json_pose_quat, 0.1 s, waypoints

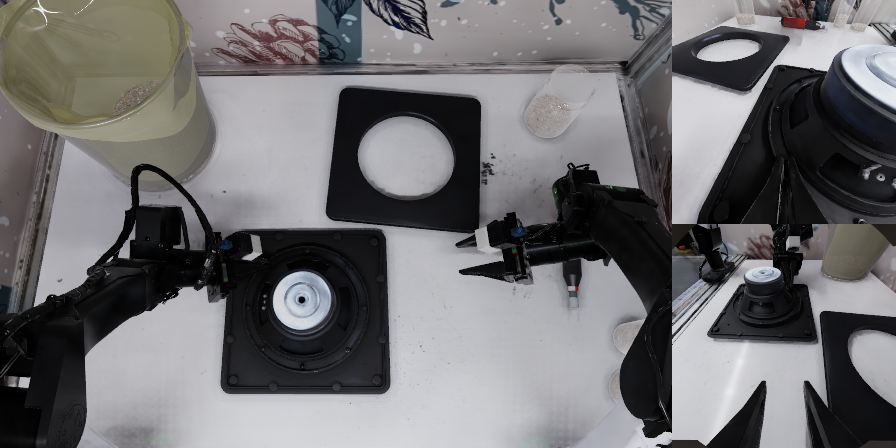R 335 -194 98, -5 88 -48, 100 6 0, 41. L 337 141 38, 16 -84 -52, -98 -21 5, 7. Camera 147 2 848, 31 1 -95, 0 -100 -1
{"right": {"position": [0.335, -0.194, 0.098], "rotation": [0.373, -0.590, -0.625, -0.349], "gripper": 0.041}, "left": {"position": [0.337, 0.141, 0.038], "rotation": [0.325, 0.684, -0.538, 0.369], "gripper": 0.007}}

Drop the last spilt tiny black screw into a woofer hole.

{"right": {"position": [0.335, -0.193, 0.099], "rotation": [0.372, -0.592, -0.624, -0.348], "gripper": 0.040}, "left": {"position": [0.336, 0.140, 0.040], "rotation": [0.325, 0.684, -0.538, 0.370], "gripper": 0.000}}
